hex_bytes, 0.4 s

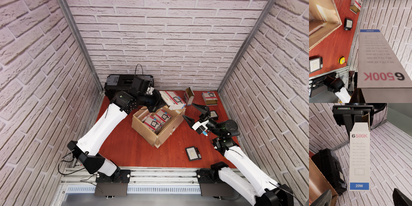R 189 525 372, -83 -25 50, 42 -87 25, 80. L 67 499 405, 82 50 29, 43 -86 26, 3. Camera 893, 1 78 63, 100 -2 0

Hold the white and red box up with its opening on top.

7F18047FA7FB7F580625580A7FA808800800800FD5
